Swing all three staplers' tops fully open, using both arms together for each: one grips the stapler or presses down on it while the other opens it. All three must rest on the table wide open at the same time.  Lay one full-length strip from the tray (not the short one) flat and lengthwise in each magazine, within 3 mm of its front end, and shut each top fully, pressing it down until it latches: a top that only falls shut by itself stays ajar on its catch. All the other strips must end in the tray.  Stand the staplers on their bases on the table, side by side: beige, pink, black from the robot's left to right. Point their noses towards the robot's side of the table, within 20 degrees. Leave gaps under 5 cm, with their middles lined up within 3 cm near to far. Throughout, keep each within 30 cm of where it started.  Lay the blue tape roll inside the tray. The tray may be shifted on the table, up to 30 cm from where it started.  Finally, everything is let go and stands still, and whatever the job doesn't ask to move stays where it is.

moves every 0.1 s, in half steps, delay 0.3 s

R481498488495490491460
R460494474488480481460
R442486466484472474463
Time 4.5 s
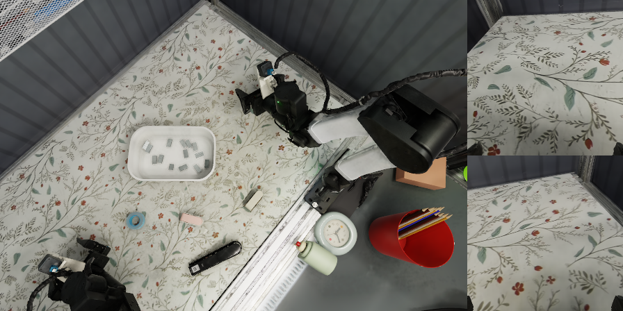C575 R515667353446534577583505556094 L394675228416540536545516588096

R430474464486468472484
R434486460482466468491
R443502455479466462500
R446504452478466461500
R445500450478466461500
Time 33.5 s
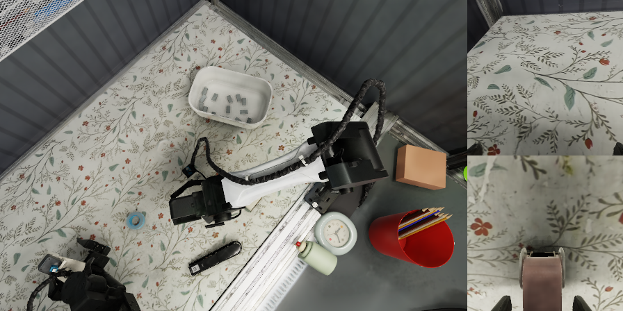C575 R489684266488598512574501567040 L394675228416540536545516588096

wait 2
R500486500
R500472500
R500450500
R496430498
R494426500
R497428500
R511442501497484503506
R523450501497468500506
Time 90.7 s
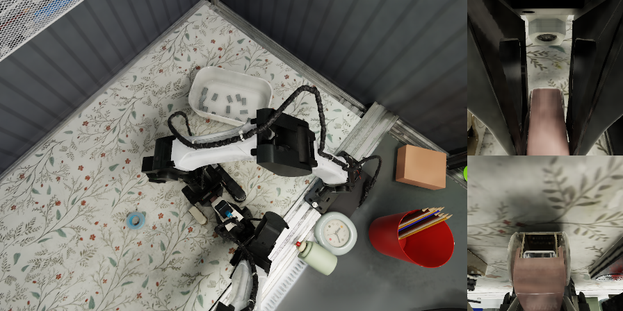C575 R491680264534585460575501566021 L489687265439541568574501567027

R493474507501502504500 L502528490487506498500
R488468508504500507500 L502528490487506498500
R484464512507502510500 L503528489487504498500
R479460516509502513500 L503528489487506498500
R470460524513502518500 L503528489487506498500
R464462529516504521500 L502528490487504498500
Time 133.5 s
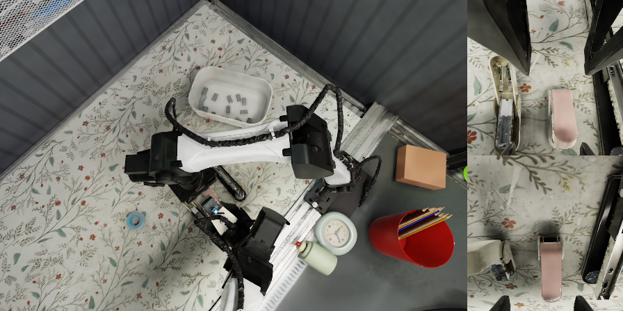C575 R481668272512598487575500567042 L489672259449565556574499568047

R514512506 L514504512
R510506505 L510504508
R508500503 L508502506
R507496502 L507502505
R508494503 L507502505
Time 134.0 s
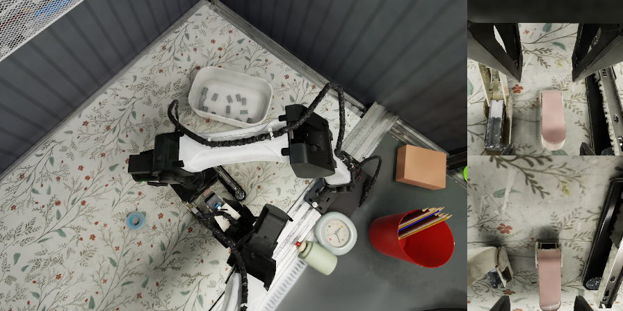C575 R482671272513598487575499566042 L491672261449565557574499567047

R511494503 L507502505
R508494503 L507504505
R506498500 L506502503
hold
R501504499
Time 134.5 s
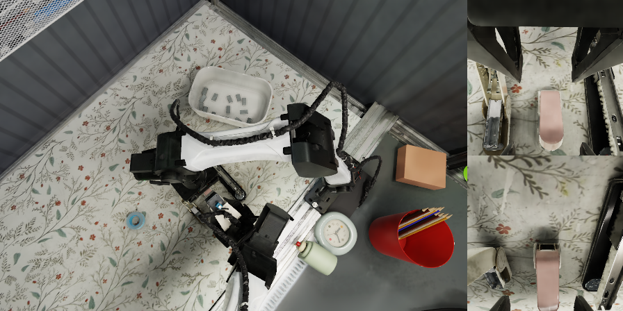C575 R483671273511598486575501566042 L492672262449565556574500567047

R500502500
hold
hold
L497510506510502508500
L495520512518502514500
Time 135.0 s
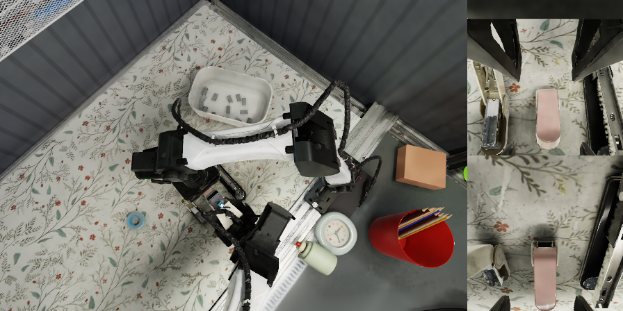C575 R483671273511598486575501567042 L492673262449565556574501567047

R507504493490500492500 L491530517524500521500
R515506484482500484500 L489532518528500526500
R522508477474500475500 L490522522530500524500
R527512473470498470500 L492510524533500522500
R531518472469498466500 L496514520523502514500
R536518471468498464500 L498526510515502508500
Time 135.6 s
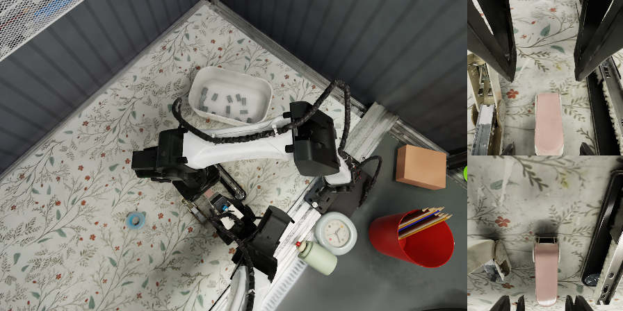C575 R484670272513597481575503566042 L491678263443554561574503567047

R531512475475498469500 L499536501506502503500
R527508479479500473500 L497544497501504501500
R521506484485500481500 L497546494499504501500
R515506489491500484500 L496544493
R513506494494500487500 L497530494499502499500
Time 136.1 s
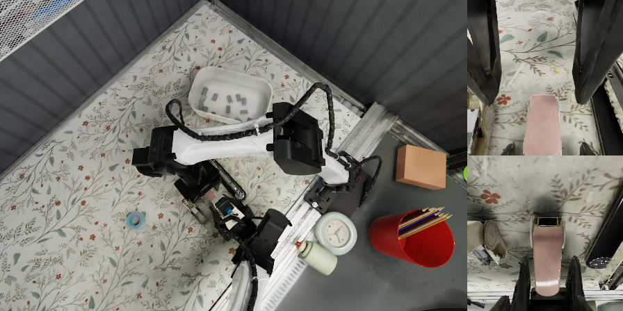C575 R488672267527590466574503567042 L490685266439544566575503567047

R513516494496500487500 L498526491494504497500
R515526492496500487500 L498526489490506498500
R515528492496500487500 L498526489490506498500
R516532491496500487500 L498526489490506498500
R513534491498500489500 L498526489490506498500
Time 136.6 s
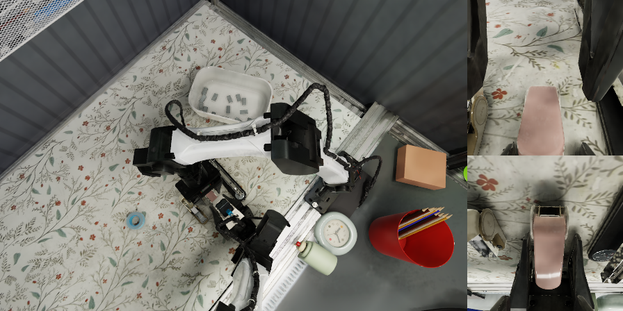C575 R488671267528589463574504567042 L490687266438541567574501567047

R513536491498500489500 L498524489489506499500
R512534489496500490500 L501524489489504499500
R512532489496500490500 L501524489489504499500
R510528491496500490500 L501524489489504499472
R510524491499500490500 L499524490490504498472
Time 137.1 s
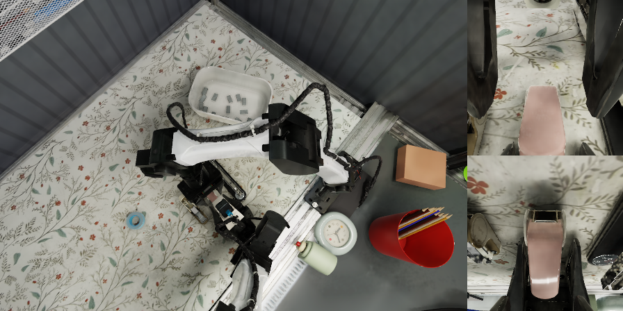C575 R489674266529588463574504567042 L490687266439541568574500567047

R509520492499500490500 L500522492490504498485
R512520492498500489500 L500522492490504498494
R512520495498502489500 L502522490490504498494
R513520494498500489500 L503520492490504498494
R510518493499500490500 L503520492490504498504
